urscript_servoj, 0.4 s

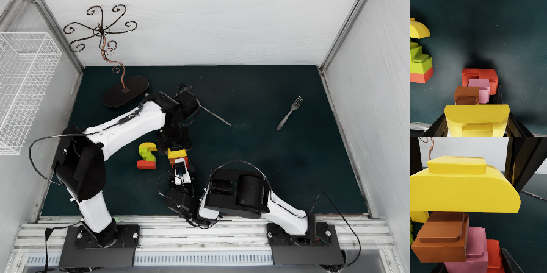R joints 78 134 52 59 68 19, 243 76 37, 98 14 -14, 15 -99 2, 46. L joints -40 106 85 -69 0 -49, 262 89 115, -1 0 -100, 16 -99 0, 63. Camera -115 -15 861, 50 1 -87, -1 -100 -1
servoj([1.3554, 2.3365, 0.9107, 1.0367, 1.1845, 0.3400]) # right
rq_move(128) # right
servoj([-0.6911, 1.8427, 1.4825, -1.2113, -0.0028, -0.8546]) # left
rq_move(84) # left

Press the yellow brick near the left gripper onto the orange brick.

rq_move(142) # right
servoj([-0.6977, 1.8232, 1.4117, -1.1521, 0.0206, -0.8521]) # left
rq_move(194) # left
